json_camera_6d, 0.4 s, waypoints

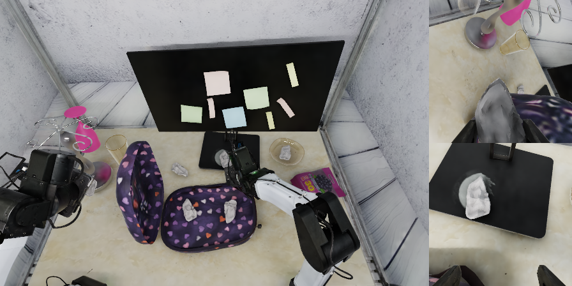R 99 108 942, -3 -3 100, 99 -17 2, 73. L -350 109 654, -16 -3 99, 47 -88 4, 44. Camera 888, -3 -65 -76
{"right": {"position": [0.099, 0.108, 0.942], "rotation": [-0.166, -0.986, -0.030, 0.986, -0.166, 0.024], "gripper": 0.073}, "left": {"position": [-0.350, 0.109, 0.654], "rotation": [-0.869, -0.471, -0.152, 0.470, -0.882, 0.045], "gripper": 0.044}}

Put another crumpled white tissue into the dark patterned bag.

{"right": {"position": [0.215, 0.075, 0.972], "rotation": [-0.024, -0.957, -0.289, 0.994, 0.008, -0.111], "gripper": 0.074}, "left": {"position": [-0.286, 0.030, 0.575], "rotation": [-0.708, -0.669, -0.227, 0.706, -0.680, -0.200], "gripper": 0.041}}
